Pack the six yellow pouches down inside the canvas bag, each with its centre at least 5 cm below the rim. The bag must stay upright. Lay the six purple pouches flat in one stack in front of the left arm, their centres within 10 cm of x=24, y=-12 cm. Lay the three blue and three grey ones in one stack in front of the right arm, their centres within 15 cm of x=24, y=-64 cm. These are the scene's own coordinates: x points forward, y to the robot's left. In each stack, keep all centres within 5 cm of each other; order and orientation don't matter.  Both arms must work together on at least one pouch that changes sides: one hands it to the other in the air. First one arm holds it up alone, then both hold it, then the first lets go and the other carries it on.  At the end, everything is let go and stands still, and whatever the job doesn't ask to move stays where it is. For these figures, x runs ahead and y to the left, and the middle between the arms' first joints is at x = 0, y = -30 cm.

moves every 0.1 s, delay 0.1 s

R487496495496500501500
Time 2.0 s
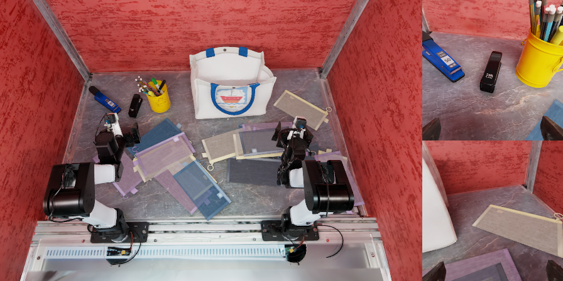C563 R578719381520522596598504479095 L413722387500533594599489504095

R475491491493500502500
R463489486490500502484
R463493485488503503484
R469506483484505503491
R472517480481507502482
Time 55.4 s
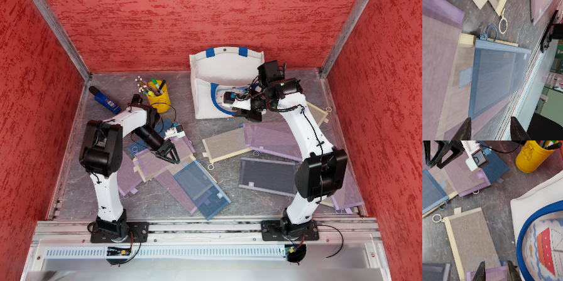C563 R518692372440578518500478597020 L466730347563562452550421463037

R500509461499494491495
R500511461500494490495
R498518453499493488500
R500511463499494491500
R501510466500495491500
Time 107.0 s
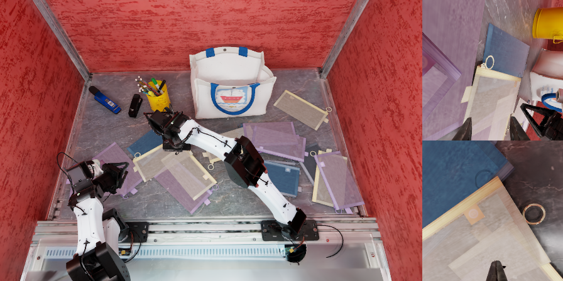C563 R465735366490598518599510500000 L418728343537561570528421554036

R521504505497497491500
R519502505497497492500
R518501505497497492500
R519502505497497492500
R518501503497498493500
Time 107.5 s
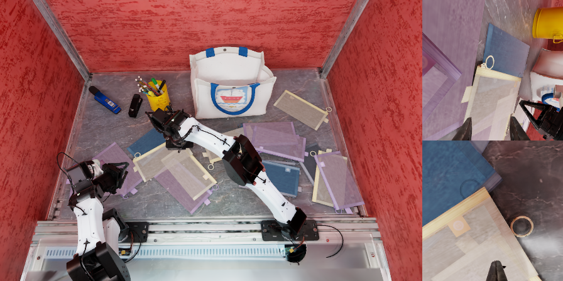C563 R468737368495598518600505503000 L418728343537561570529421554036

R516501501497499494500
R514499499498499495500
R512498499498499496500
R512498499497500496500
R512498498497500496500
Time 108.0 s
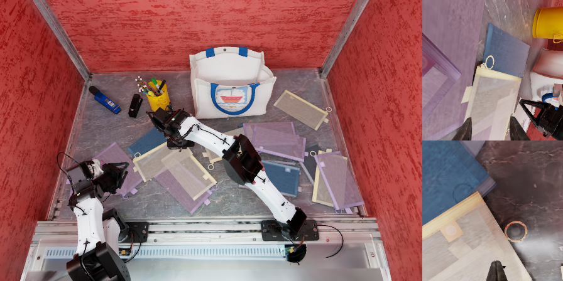C563 R469738369496598518600503504000 L418728343537561570529421553036

R510498499498500497500
R508499499
R504499499
R502498499
hold
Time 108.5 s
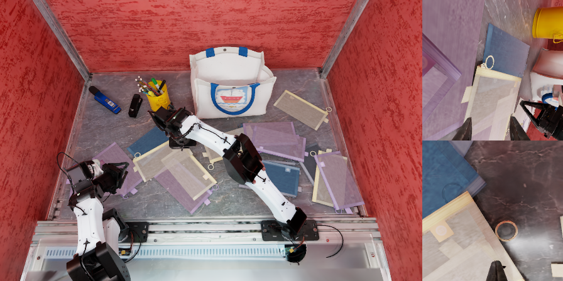C563 R471738369499599516600500504000 L418728343537561570529421553036

hold
hold
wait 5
R502504504 L504500504
R505508507 L508500508500501500500
R505509506 L508501512
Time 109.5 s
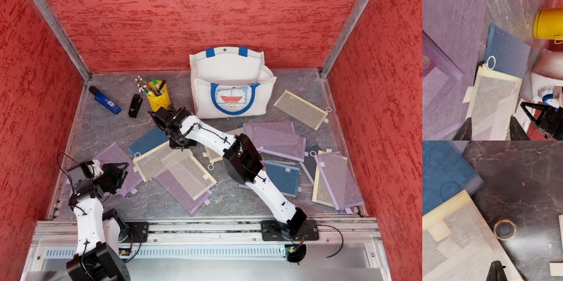C563 R472739369500599515600499504000 L419729343538562569529421555036

R502506506 L506501515
R498502504 L502502516
R496501502 L502500516502498500500
R497503501 L500497513503498500500
R497503501 L499496510504498500500
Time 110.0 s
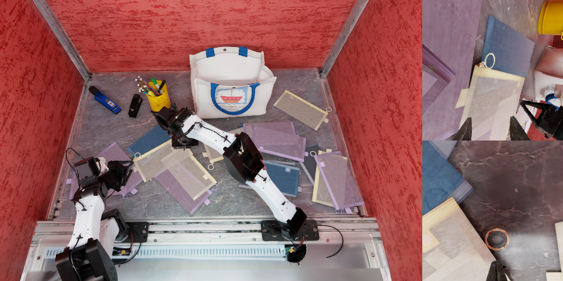C563 R474740370500599515600499503000 L422731346539563567529422556036

R498506500 L498495507504498500500
R498507500 L499496506
R498509499 L499496505
R497508500 L500497505
R497507501 L500497504
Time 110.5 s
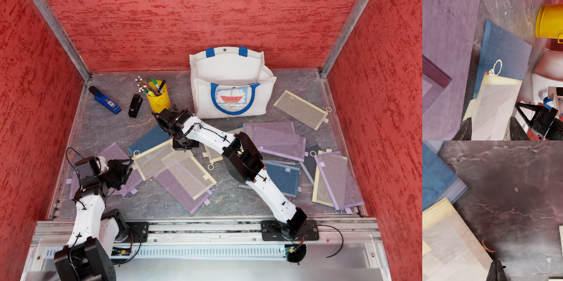C563 R474743370501599515600498503000 L421730348538561569528421554036

R497506500 L500498502
R497506500
R497506500
R497505500
R497505500
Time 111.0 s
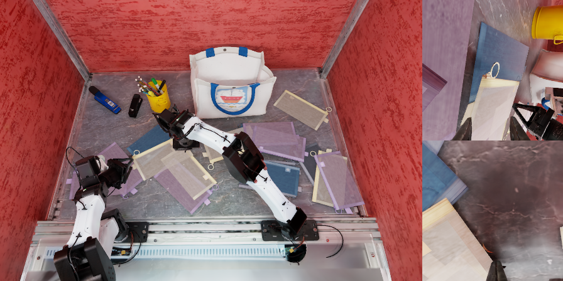C563 R474743370500599515600499503000 L421729348537560570528420553036

R497505500
R497505500
R497505500
R497505499
R498504498
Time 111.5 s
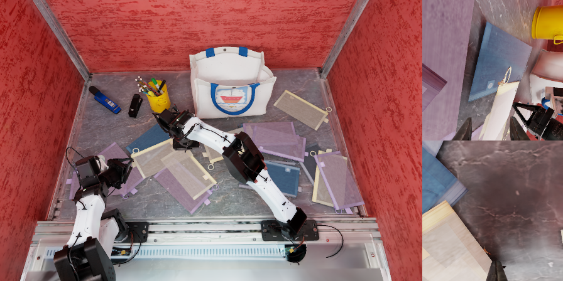C563 R474744370500599517600500503000 L421729348537560570528420553036

R498504498
R499504498
R499503498
R500503498
R500503499
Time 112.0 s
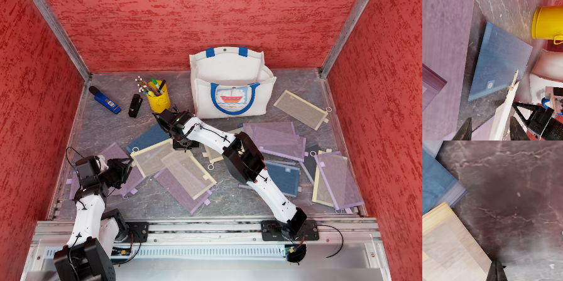C563 R474744370500599517600500503000 L422729348538560570528420553036

R500503499
R500503499
R500503499
R500503499
R500503499
R500502499
R500502499
R500502499
R500502499
R500502499 L506498502
R500502499 L510496505
L509496506
L502497508499496501500
L499495516501495501500
L502493524502495501500
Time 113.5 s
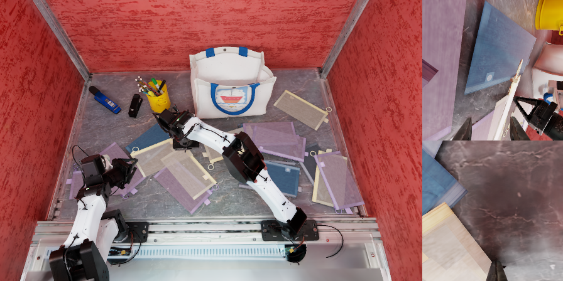C563 R474744370499599517600500503000 L426730348540562567529422555036

L504491529503496501500
L503487533505495502500
L498484530507494502500
L495485524508494502500
L491488517507494502481
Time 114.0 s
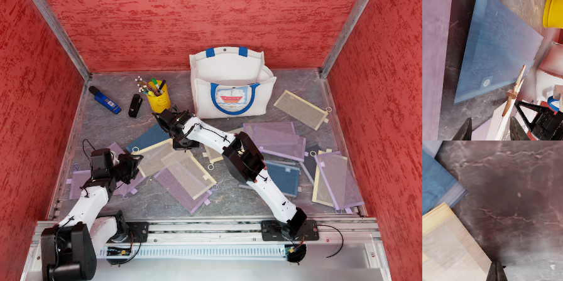C563 R474744370499599517600500503000 L430732353540564565529424558036

L490493512506495501481
L491496508505496501472
R501502498 L491504501500495500479
R500498495 L489513495493492499486
R499496490 L485529487484489499500
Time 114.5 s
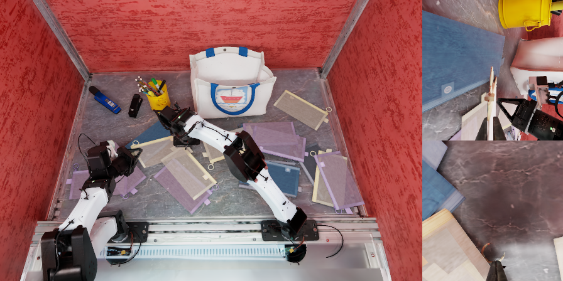C563 R474742373499598519600501502000 L431722359545550574533414538004

R501482490 L485527487487489498500
R502469492 L486523488490489496500
R504459493 L488518490495490494497
R506453495 L490515493498491494497
R508453498502500499500 L491510496501492495497
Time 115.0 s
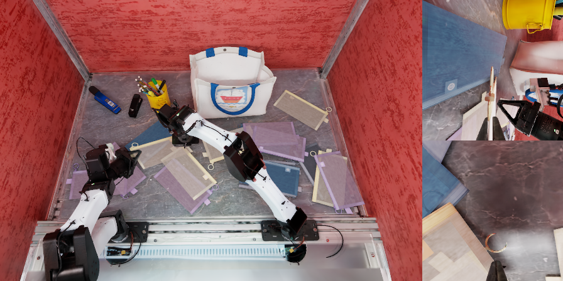C563 R473738371498599514600501503000 L430724357546547575525412540004

R508462500503500499500 L492501499502493497497
R508472500503500499500 L492494501502494498497
R508479501503500499500 L493489502503495498497
R506479502504500499500 L493489502503496498497
R505479503505500500500 L495489502502496498497
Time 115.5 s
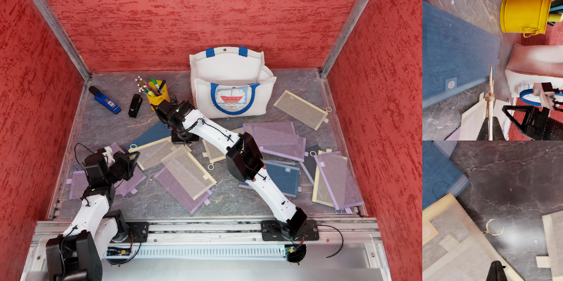C563 R474733370499599512600501503000 L429723356544543579521410538003

R504479503505500500500 L497489502502497498498
R504480504505500500500 L498488503503498497498
R503480504505500500500 L498486504504498497498
R502480504505500501500 L498488504503499498498
R500481504504500502500 L498488504503499499498
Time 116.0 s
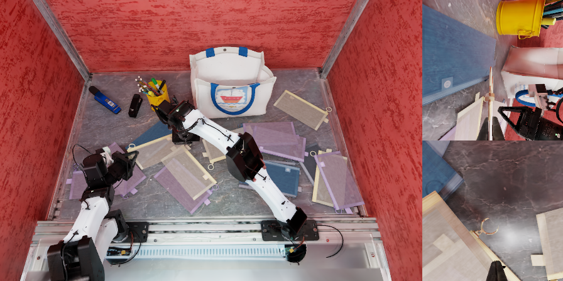C563 R476732371502599513600498503000 L429721356544541580519409537003

R499484503503501503500 L497490504503499499498
R498491502 L497490504503499499498
L497490505503498499498
R499504500 L498490504503499500498
R499505499 L498490504503499500498
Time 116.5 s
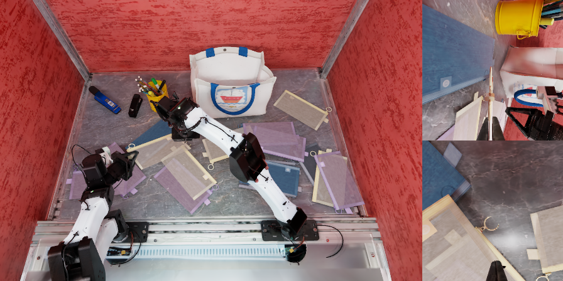C563 R475727371499599517600501503000 L428721356544541580518409537003

R499505499 L498491504
R500505499 L498493504
R500505500 L498496503
R500505500 L499498502
R500505499
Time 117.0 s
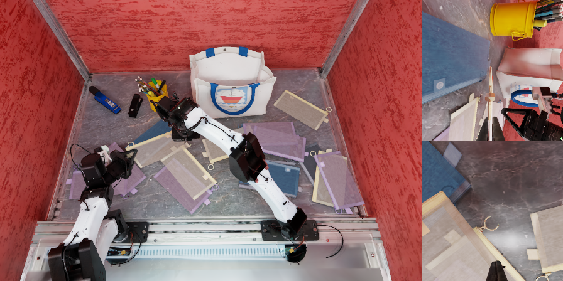C563 R475727371499599517600501503000 L428719356544539581517408535003

R500505499
R500505499
R500505499
R500505499
R500505499
R500504499
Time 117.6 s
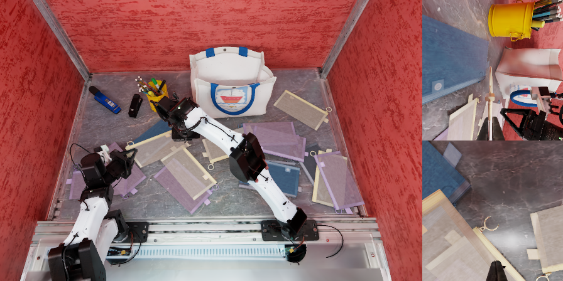C563 R475727371499599517600501503000 L428718357544538581517408534003

R500504499
R500504499
R500502500
hold
hold
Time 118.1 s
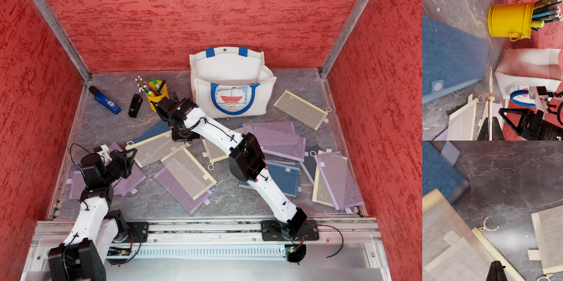C563 R475728371499599516600500503000 L428718357544538581517408534003

hold
R501494500501500505500
R502489500501501510500
R504479498502502517514
R501458504506503526507
R499445508509504533507
R496443510511504535500
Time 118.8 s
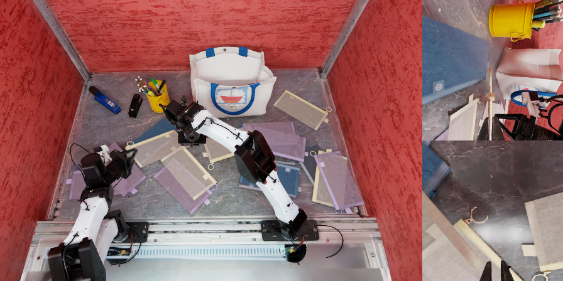C563 R481728367488599512599512499006 L428718357543539581518408534003

R497450509510504535509
R498456507509503534506
R501460506509503534510
R503459505509503534507
R504457505510503535510
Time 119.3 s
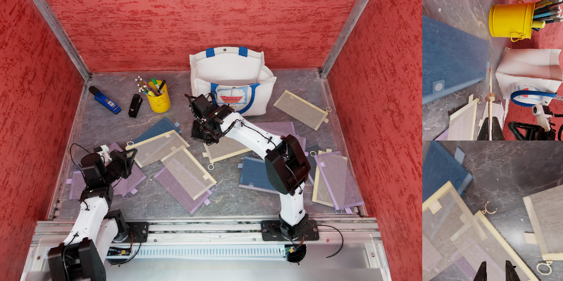C563 R487719366458589518590544492021 L428718357543539581517408534003

R504455505511502535507
R506456505512502535511 L508494501502504498498
R507457504512501535507 L515487502504508497498
R509458502512501535510 L524479504506513494498
R510458502512501534507 L532474505508517493498
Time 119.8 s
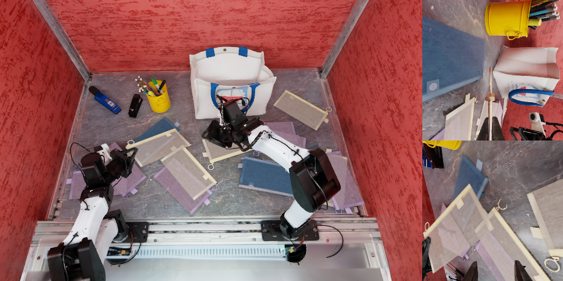C563 R495714365433569526569571487037 L430715358548535581517406531003

R511459501513501534510 L537473505509520491498
R512458500514501534507 L538473505510521491498
R514459499514501534508 L538471505511520490498
R515458498515500534505 L538469504512520490498
R516457498516500534500 L539466504514521490498
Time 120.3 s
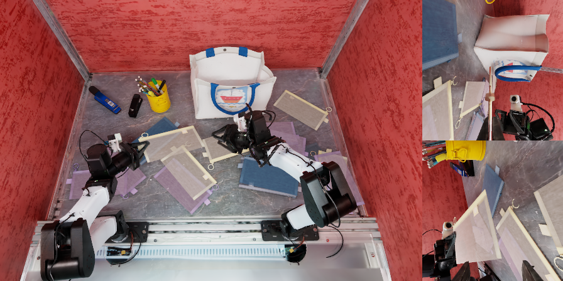C563 R505712364415540535536592483051 L445708361571522567512403519003

R517456496517500533500 L538466504514521490498
R518455496517500533500 L534469503513519491498
R519456496518501532500 L531471501512517492498
R513461496516499524500 L523475499510513494498
R506460494516498516500 L518481498508510495498
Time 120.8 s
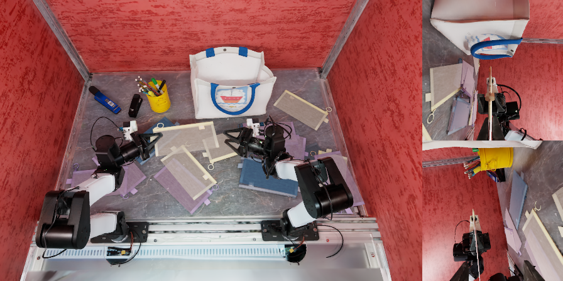C563 R512710364410513542506598483051 L457699363584508554505400507003

R493459496517497510500 L510488497505506497498
R484467498515497506500 L506495497502504498498
R479476502511498504500 L503498497501503499498
R477479506510499503500 L502500497
R483481508509501503500 L502501497
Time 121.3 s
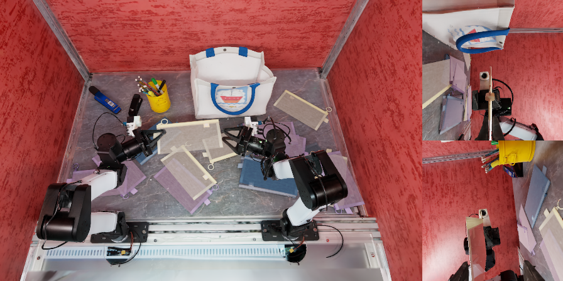C563 R507704365408504539500599490051 L458696363586503551502400502003

R487482508509502503500 L503502496
R486482505509500503500 L505502494499504500498
R485482503509499503500 L505502493499505500498
R484481501509498503500 L506501492500505500498
R485481498509497502500 L508501491500506500498
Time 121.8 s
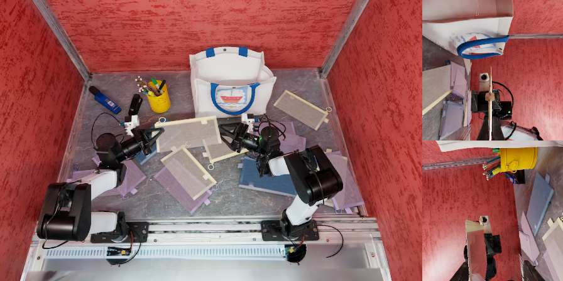C563 R505705369410504544499599490051 L457696365583503555502400502003

R483481497509497502488 L509501490500507500498
R485482498508497502488 L503501495
R492486501507500502493 L492502507499494500498
R496489502506500501479 L489502511499492500498
R497488501506501501479 L490502511499492500498
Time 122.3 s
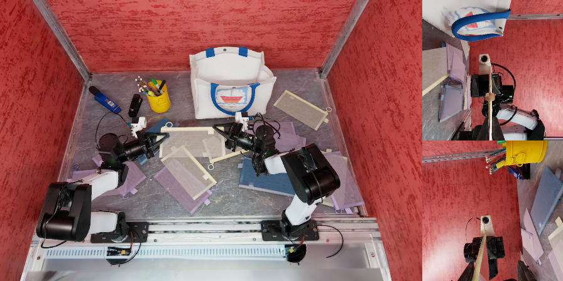C563 R500702368408501540499600493030 L462696360590503543502400502003

R498491500506500501489 L492500509500493500498
R499495498504500501500 L494499508501494500498
R499495497504500500500 L495499507501494500498
R499494497504500500500 L496498506501495500498
R499494497504500500480 L497498503501497500498
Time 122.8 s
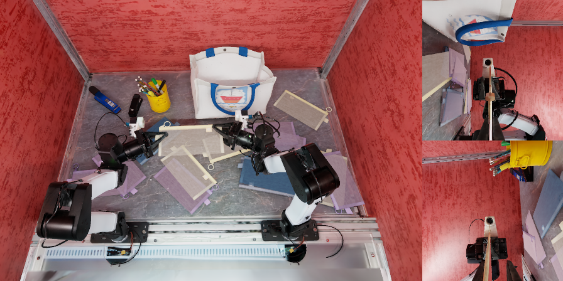C563 R500701369409501541498600494020 L460697362588503548502400503003

R500495497504499500480
R500497497502499500494 L500496500
R500498497 L500495500
R500498497 L500495500
R500498497 L500496500
R500499497 L500496500
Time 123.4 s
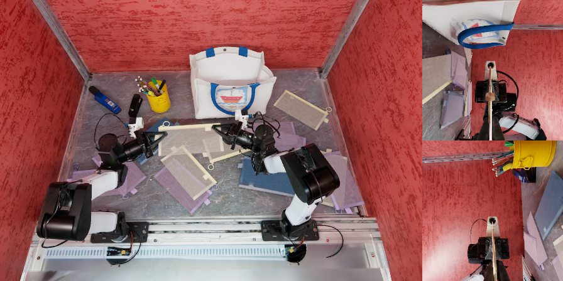C563 R500700369409499541497600497003 L460697362588504548502400504003

R500500498 L500497500
R500501498 L500498501
R500501498
R500502498
R500502498
R500502498
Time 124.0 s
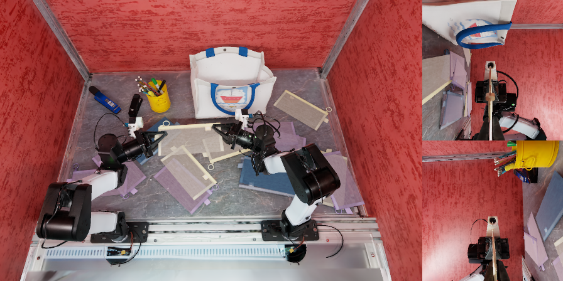C563 R500699369409498541497600498003 L460697362588503548502400503003

R500502498
R500502499
R500502499
R500502499
R500502499
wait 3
L500499501501500500517
L500499501500500500517
L500499501500500500513
R500499502 L502502498
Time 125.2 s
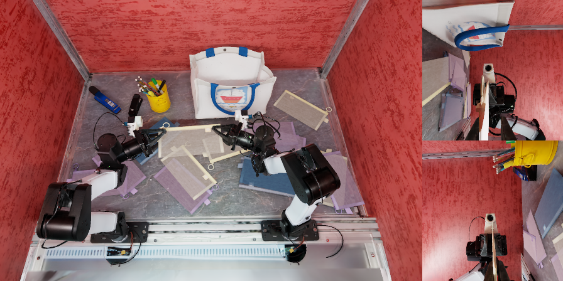C563 R500700368408499540498600498003 L459696362587503549502400502019

R500499502 L502503498
R500499502 L502502498
R500499502 L498502497499501501519
R500499502 L495502496499501501519
R501497503 L486503489499501501512
R501495505502503501497 L479506481
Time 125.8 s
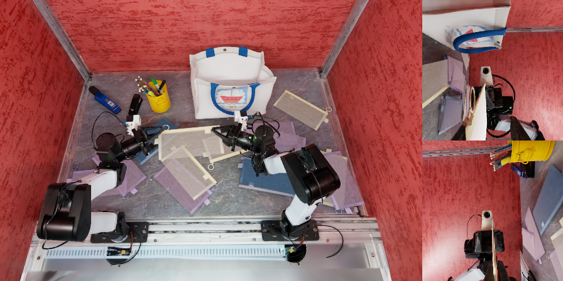C563 R499701367408500538499600496003 L457694364586502552502400500039

R501495505502503501497 L473507474497503501500
R501496505502503501497 L472511468496505501500
R505488508506504498497 L485514471495507501500
R508478510511504496497 L499520476492509500500
R511463511518503493497 L509524481490509499500
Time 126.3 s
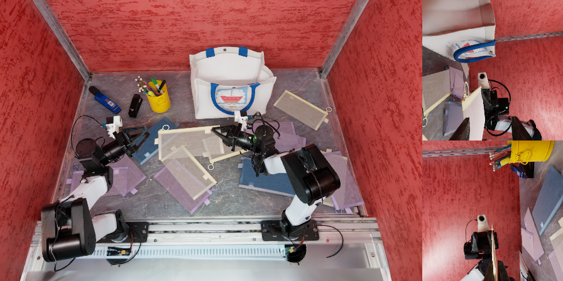C563 R500701367408502539501600497003 L444690360583499556504400493040

R513450512524502491497 L509523483489508499500
R514447512527502489497 L512522488486504501500
R513452509526501487497 L516520491482502503500
R512459508524500486497 L518520498479497506500
R512461509523500486497 L515522507476492509500
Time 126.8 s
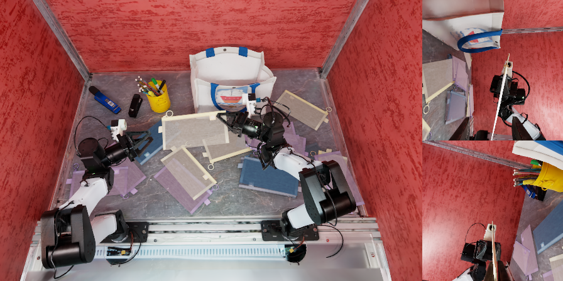C563 R505681372410500543513595529003 L449692357585506552506400502040

R513461509523500486497 L512530511473489511493
R513459508524500486497 L509539510470487513493
R514457508525500486497 L507542508470486514492
R514456508525499486497 L505542507471485515495
R514456509525499486497 L504542507471485515493
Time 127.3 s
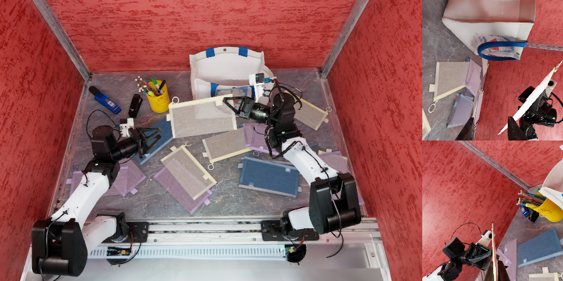C563 R510666377410502544529578555003 L455697363576530558517405527029

R514457509525499486497 L503543506471485515495
R514458510525499486497 L502541505471484514493
R514460512524500486497 L501540503472484514495
R515465515523500486497 L500539501472484514493
R515469519522500485497 L500539500472484515495
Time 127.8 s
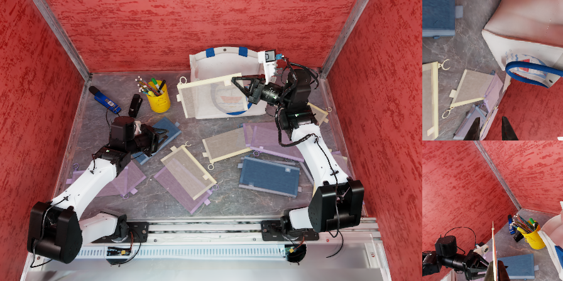C563 R516646382411501546540550577003 L460707368559557556526420554018

R516472522522500485497 L499539499472485515493
R516473524522500486497 L498539497472485515495
R516476526522499486497 L497540494472485515494
R516478529522499486497 L497539492472485516500
R515484533522499486497 L497539490472485516500
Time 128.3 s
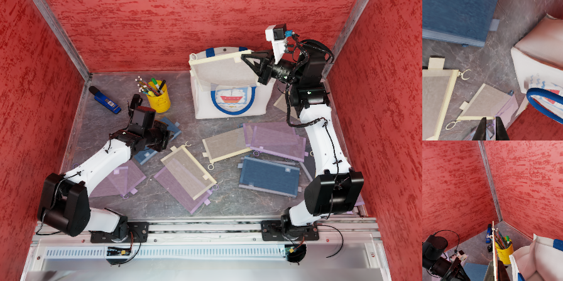C563 R523634392412503548548516586003 L463717372541579546527441576007

R515490536522499486497 L496538489471485516500
R513502539522500487497 L494538487471485517493
R513510541522500487497 L493538485471485517493
R510516536521500488497 L492538481471485518500
R507515532520500489497 L491538479470485518500
